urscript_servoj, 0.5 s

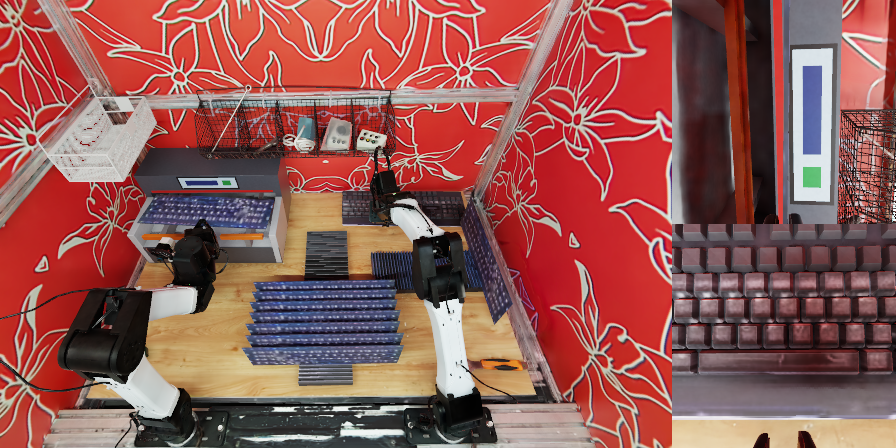R joints 12 138 117 -36 7 11, 591 -208 65, 57 -1 -82, -4 -100 -1, 15. L joints -6 97 38 54 -22 -88, 462 317 186, 96 27 -7, 8 -3 100, 2. Camera -125 -60 873, 64 1 -76, -1 -100 -2
servoj([0.2040, 2.4121, 2.0493, -0.6324, 0.1292, 0.2003]) # right
rq_move(214) # right
servoj([-0.1030, 1.6920, 0.6690, 0.9488, -0.3787, -1.5367]) # left
rq_move(249) # left

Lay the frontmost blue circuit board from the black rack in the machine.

rq_move(211) # right
servoj([-0.0794, 1.7821, 0.6924, 1.1058, -0.3803, -1.5476]) # left
rq_move(255) # left
